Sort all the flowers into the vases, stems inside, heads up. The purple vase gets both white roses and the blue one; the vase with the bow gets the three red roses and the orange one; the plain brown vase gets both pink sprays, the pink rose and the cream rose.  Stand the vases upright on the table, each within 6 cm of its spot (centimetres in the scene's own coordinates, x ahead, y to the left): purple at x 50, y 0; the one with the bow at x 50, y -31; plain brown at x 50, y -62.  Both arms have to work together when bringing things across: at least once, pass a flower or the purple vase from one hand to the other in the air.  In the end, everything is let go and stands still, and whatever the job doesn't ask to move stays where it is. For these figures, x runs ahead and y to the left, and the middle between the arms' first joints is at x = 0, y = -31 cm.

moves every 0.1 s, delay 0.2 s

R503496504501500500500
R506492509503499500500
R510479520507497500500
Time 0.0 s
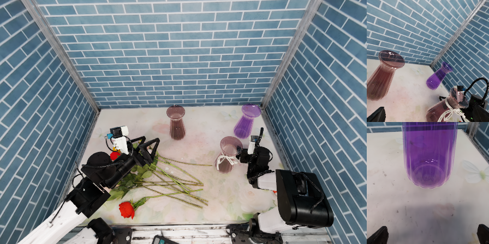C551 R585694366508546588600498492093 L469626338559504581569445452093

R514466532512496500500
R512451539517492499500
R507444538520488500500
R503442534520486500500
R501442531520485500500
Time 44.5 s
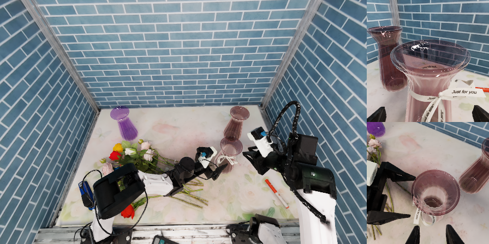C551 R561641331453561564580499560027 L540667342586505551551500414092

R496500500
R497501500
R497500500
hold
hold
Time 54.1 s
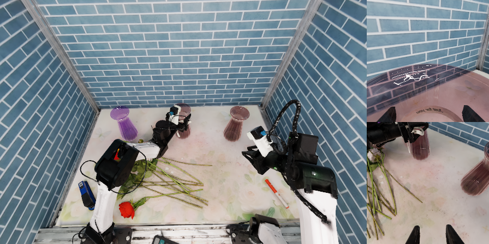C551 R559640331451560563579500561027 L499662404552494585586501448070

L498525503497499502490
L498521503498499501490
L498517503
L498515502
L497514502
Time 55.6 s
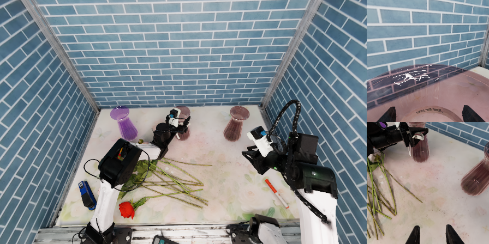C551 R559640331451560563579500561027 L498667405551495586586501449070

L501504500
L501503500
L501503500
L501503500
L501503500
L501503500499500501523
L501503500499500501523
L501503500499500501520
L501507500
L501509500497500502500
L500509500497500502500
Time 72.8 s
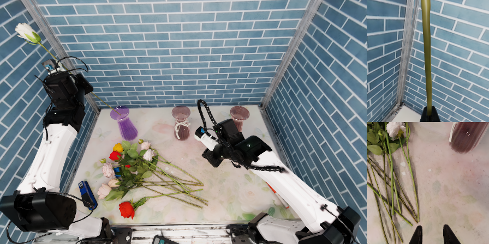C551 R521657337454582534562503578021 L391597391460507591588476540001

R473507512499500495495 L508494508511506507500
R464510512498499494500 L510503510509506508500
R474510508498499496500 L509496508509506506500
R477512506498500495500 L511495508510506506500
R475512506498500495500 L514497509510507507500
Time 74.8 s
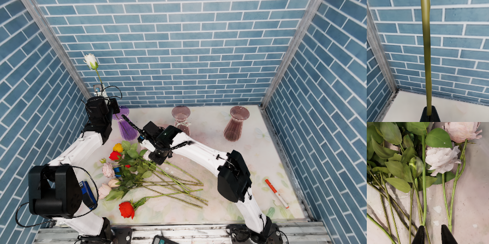C551 R468679344468594514548504588017 L406636404475517595597505524001

R502510498498501494500 L507486505510503502500
R503509499499501495500 L507487504510503502500
R500509499499501495500 L507489505509503502500
R500511498499500495500 L507491505508503502500
R499511499499500495500 L507491505508503502500
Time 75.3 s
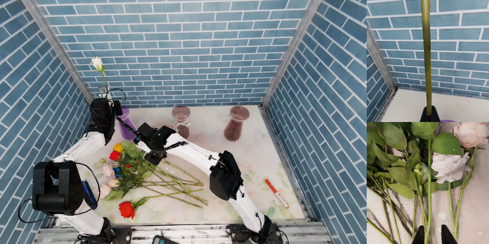C551 R464681344470594512547504588017 L408640405476519595597509522000

R500511498498500495500 L508490505509503502500
R502510499499500495500 L507488504509502501500
R504509498499501495500 L506486503510502501500
R506508498499501495500 L504483503510502500500
R506507498499501495500 L503484503510502500500
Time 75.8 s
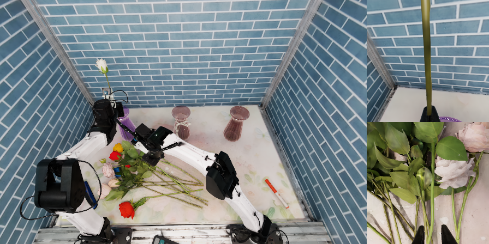C551 R462683344470595511546504589017 L409643406477521595597512521000

R506507499499501496500 L503483503510502500500
R506507499499501496500 L503484503510502500500
R505507499499500496500 L503484502509502499500
R504506499499500497500 L503485502508502499500
R502503500 L503485502507501499500
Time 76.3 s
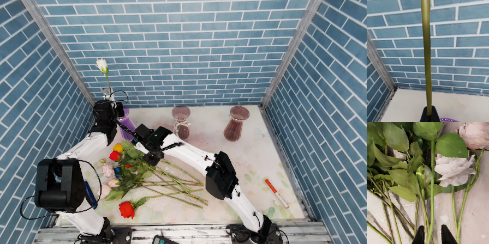C551 R462683343472595511547504588017 L409642406477519595597512521000

L502487502506501499500
R500498500 L502491501504501500500
R499498500 L501494501
L500497500
L500498500
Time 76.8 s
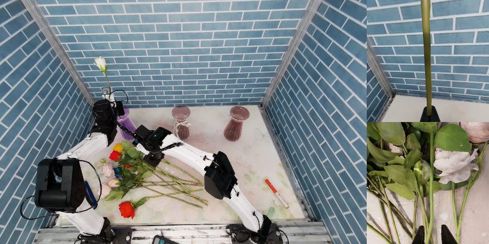C551 R464685343475596510547503588017 L410639406478513597597511520000

hold
hold
hold
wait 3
R498504501 L499501500500499500530
R497510502 L499501500500499500530
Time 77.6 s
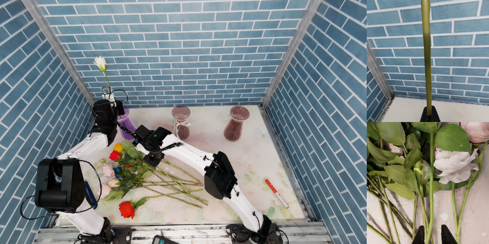C551 R464685343475596510547503588017 L411638407479512597597510520000

R495523503 L499501500500499500520
R494536504499500499500
R493544504 L502501492
R491547505 L503500484
R493541503 L506498470498501500500
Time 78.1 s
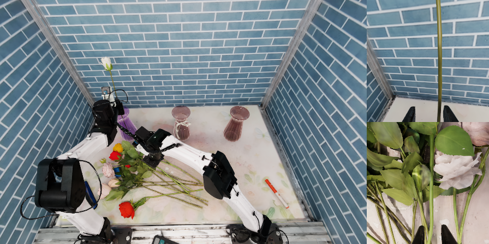C551 R462689344474596511547503588017 L410638406478511597597510521029

R495532502 L507485458500502499500
R496523501 L507473454502502499500
R497518501 L505473452500505499500
R499518500 L504484453495509500500
R501519499 L504496456491510500500
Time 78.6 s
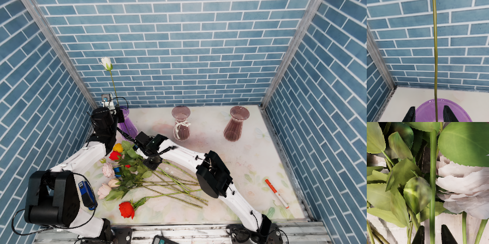C551 R460699345474596511547503588017 L412641397479515597597512519029

R502518498498500497500 L505502456488513500500
R503517497498500497500 L503506454485515500500
R503515497498500497500 L504508455485516500500
R502512498 L507510452484517500500
R502511498 L510513451483518500500
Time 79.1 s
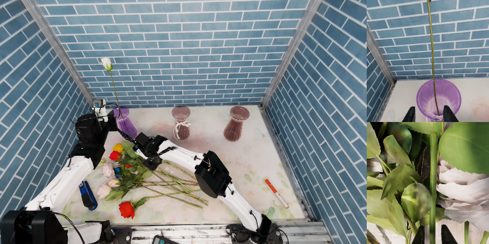C551 R459701346473596511547503588017 L413634379490521597599512507029

R503511498 L510516450483518500500
R502509498 L510516448483518499500
R502505499 L512515447483518499500
R502503499 L513515445483519499500
R502503499 L515512444484519498500
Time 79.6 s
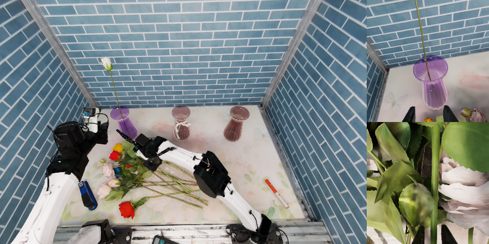C551 R459703346475596510547503588017 L413634364504533594599513491029

R501502499 L515507443485519498500
R501502499 L517502443486519498500
L517500455490516497500
R501501500500500500483 L519502454490516497500
R501501500500500500483 L520505451489516496500
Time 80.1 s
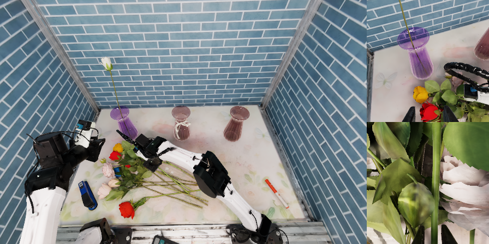C551 R459704345475596510547503588017 L414639345520550584595510472029

L519503447488516496500
L520500451490515496500
L522500455492514495500
L520500467494511495500
L518498477496508495500
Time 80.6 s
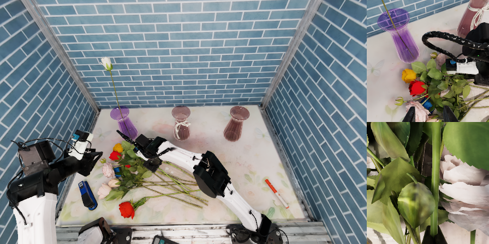C551 R459704345475596510547503588002 L416641331529560575591506459029

R500494500 L516495485498506495500
R500488500 L513494488499505495500
R502473499502500504499 L512493490500504495500
R503459498504500507499 L511492491500503495500
R503457498504500507499 L509493493500502496500
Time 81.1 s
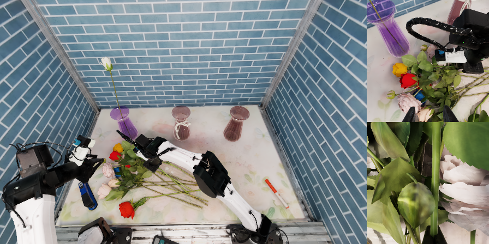C551 R459704345475596510547503588002 L418642327534563570588504453029

R499447500506500511499 L506496494500501497500
R495443503508500514499 L503499497
R496444502508500514499
R494445504508500515499
R492450505508500514499
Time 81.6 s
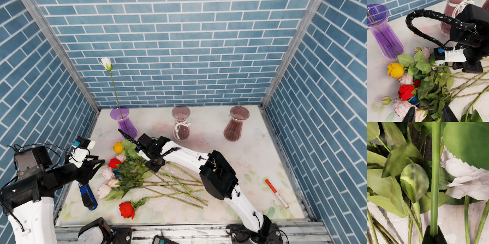C551 R463698343472595512547503588002 L421640324538561569587501451029

R493456504506500513499
R492460505506500511499
R493461505505500511499
R493461504505500511499
R494460504505500511499
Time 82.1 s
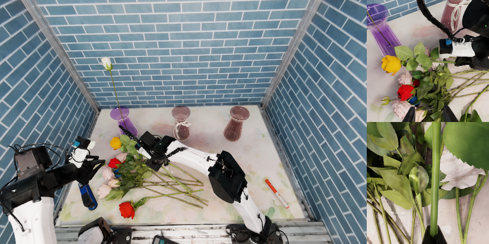C551 R463690343465592517546501589002 L421640324539561569587500451029

R493459503505500511499
R493461504505500510499
R493465504504500509499
R494469504504500509499
R494470504504500508499
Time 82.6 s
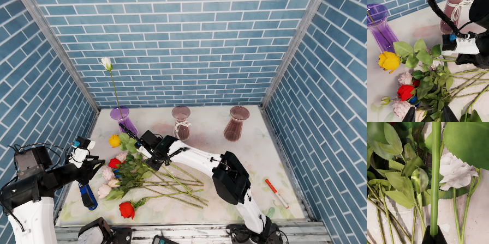C551 R463687343463591518546501589002 L421640324539561569587500451029

R494470503503500508499
R493468504504500508499
R493470504503500508499
R493477503503500507499
R494487503501500504499
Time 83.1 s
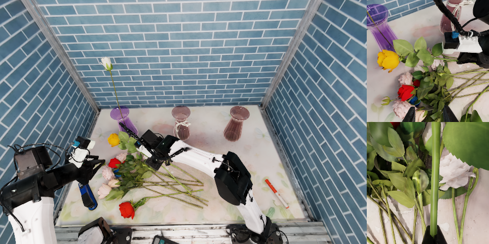C551 R463685343461590519546501589002 L421640325539561569587501451029

R496496502
R498501501
R500506500
R502508499
R502508499
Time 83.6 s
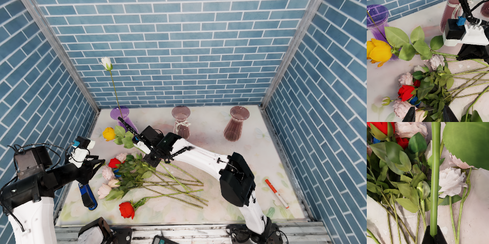C551 R460677343454586522546502589002 L421640325538561570587501451029

R502508499
R502508500
R501508500
R501507500
R500506500
R500504501
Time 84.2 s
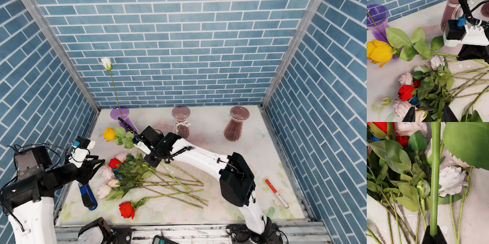C551 R461678343455587521546502589002 L421640325538561570587501451029

hold
hold
hold
hold
R503489505503500502499
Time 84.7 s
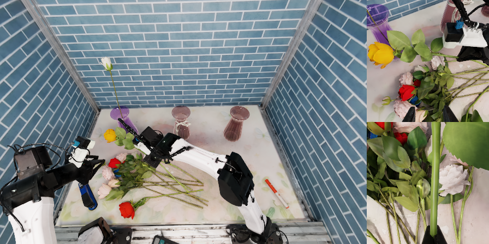C551 R461679343456587521546502589002 L421640325538561570587501451029

R506479509506501504499
R511459517512501508499
R515439523517502512499
R517421527521501515499
R512432521519501513499
R511434521519501513499
R514439521519501512499
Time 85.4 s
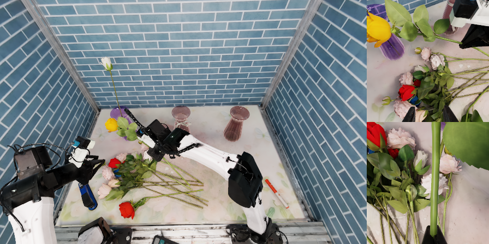C551 R465667350449580530548498588002 L421640325538561570587501451029

R517435524521502512499
R520424527523502514499
R520415528525503516499
R520413526526502516499
R519412525526502517499
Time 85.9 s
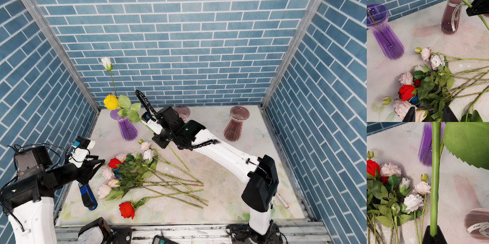C551 R470647359440566545551488585002 L421640325538561570587501451029

R512431516521501513499
R512426515522501514499
R513419516523501515499
R511427512520501514499
R515417514523501516499
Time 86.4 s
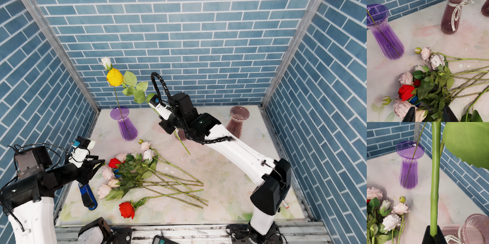C551 R476630369435549559556479580002 L421640325538561569587501451029

R517411515525501517499
R514423509522500514499
R516420511523501515499
R516422512524501515499
R515425514523501516499
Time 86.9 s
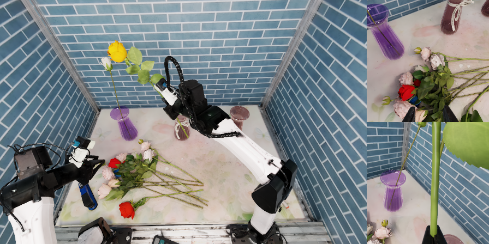C551 R480613377432531567561473574002 L421640325538561569587501451029

R516430516523501516499
R511446517520501514499
R506463518517501512499
R503477519514501510499
R503483519513501510499
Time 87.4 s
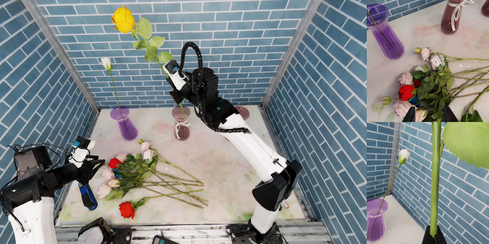C551 R486594385431506573568468566002 L421640325538561569587501451029

R504490517511501510499
R504497516509502510499
R503509514506502509499
R503516514504502509499
R505524514503502509499
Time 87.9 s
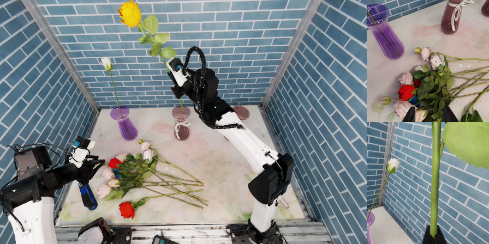C551 R487594392433495574571468563002 L421640325538561569587501451029

R506527514502502509499
R506520510503502508499
R506520508502502508499
R506521507502502509499
R507519506502503508499
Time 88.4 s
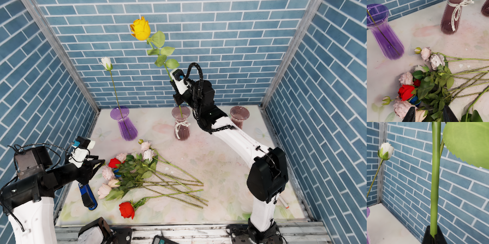C551 R488608398434495575574473562002 L421640325538561569587501451029

R508525508501503508499
R510528509500504508499
R511523508500504508499
R512525508499504508499
R513526508498505509499
